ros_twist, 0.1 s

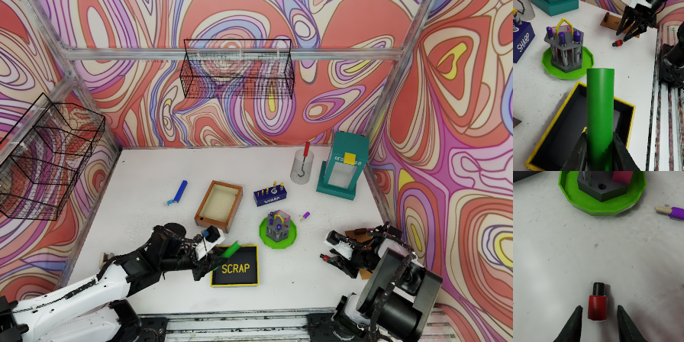R 194 -308 41, 36 57 -74, 85 -53 1, 34. L 166 40 134, 23 -82 -52, -92 -36 15, 20. Camera -124 -49 874, 64 -2 -77, -3 -100 0

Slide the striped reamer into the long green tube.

right_twist: {linear: {x: 0.059, y: 0.152, z: 0.152}, angular: {x: -0.13, y: 0.15, z: -0.49}}
right_gripper: {position: 0.035}
left_twist: {linear: {x: 0.000, y: 0.000, z: 0.000}, angular: {x: 0.00, y: 0.00, z: 0.00}}
left_gripper: {position: 0.000}
